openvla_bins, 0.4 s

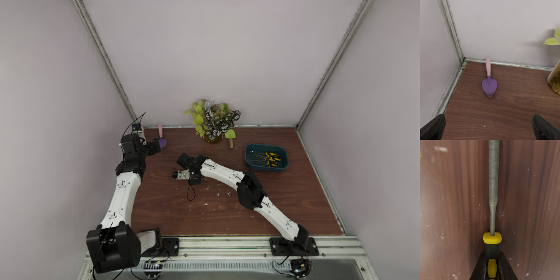R -90 217 965, -12 42 90, -2 -91 42, 14. L -307 6 818, -12 -39 91, 99 -13 8, 93. Camera 897, -2 -65 -76

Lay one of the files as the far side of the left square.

131 115 121 129 127 129 105 128 128 128 128 128 128 255
